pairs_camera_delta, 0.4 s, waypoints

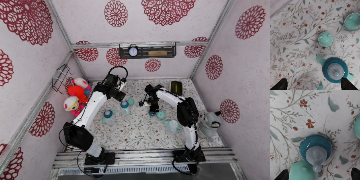R 148 153 939, 1 63 78, -3 -78 63, 86. L -116 29 824, 20 12 97, 82 53 -23, 77. Camera 895, -2 -64 -76

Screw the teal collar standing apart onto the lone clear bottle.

R: position x=+7 y=+43 z=+45 rotation rx=-1.0 ry=+0.7 rz=-0.6 grip=-1 | L: position x=+0 y=+0 z=+0 grip=-1
